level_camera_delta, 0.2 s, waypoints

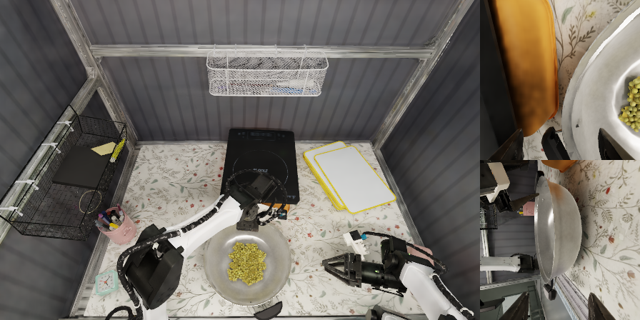R 254 764 204, -90 34 26, 35 94 -2, 49. L 28 766 372, 9 94 34, -10 34 -93, 64. Camera 878, -1 78 62, 100 1 0

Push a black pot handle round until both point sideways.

R500500500500500500501 L501531499494500505499
